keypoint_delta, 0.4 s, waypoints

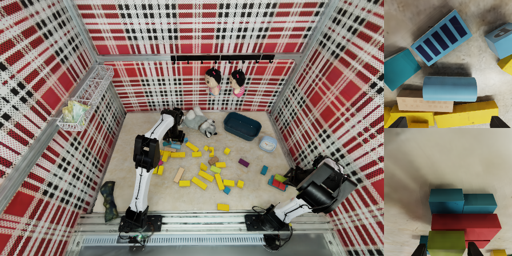R 502 835 315, -34 92 20, -49 0 -87, 35. L -111 820 548, 0 100 -1, 99 0 -16, 74. Camera 888, 0 78 63, 100 1 0

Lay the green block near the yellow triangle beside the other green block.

R497483497504501511487497481 L500500500505499500496499501
